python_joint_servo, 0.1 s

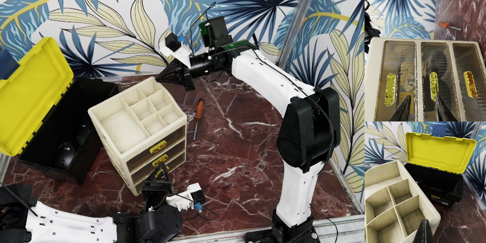R joints 19 108 100 -35 -62 -42, 394 -12 297, 4 94 -33, 100 -3 3, 0. L joints -86 90 31 33 -73 62, 185 7 159, 97 -20 -15, -16 -3 -99, 33. Camera -120 -7 774, 60 -8 -80, -13 -99 0
right.servo_j([0.326, 1.877, 1.748, -0.607, -1.077, -0.727])
right.gripper.move(0.000)
left.servo_j([-1.500, 1.562, 0.547, 0.568, -1.274, 1.080])
left.gripper.move(0.033)

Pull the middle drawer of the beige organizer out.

right.servo_j([0.327, 1.882, 1.738, -0.644, -1.051, -0.727])
left.servo_j([-1.498, 1.557, 0.511, 0.547, -1.158, 1.134])
left.gripper.move(0.034)
